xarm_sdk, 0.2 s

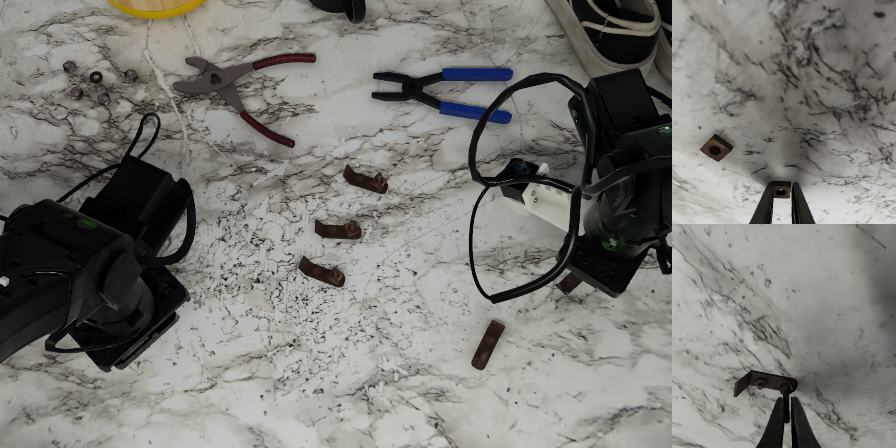R 266 -233 34, 0 0 -100, 82 -57 0, 4. L 196 214 14, -1 1 -100, 70 -71 -1, 12. Camera -1 9 858, 35 2 -94, 1 -100 -1
right.set_servo_cartesian([266.0, -232.6, 33.7, 179.9, -0.1, 55.4])
right.set_gripper_position(36)
left.set_servo_cartesian([196.0, 214.4, 14.5, -179.4, 0.1, 44.7])
left.set_gripper_position(111)

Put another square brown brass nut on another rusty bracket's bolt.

right.set_servo_cartesian([264.4, -230.7, 55.3, 180.0, -0.1, 55.2])
right.set_gripper_position(0)
left.set_gripper_position(0)
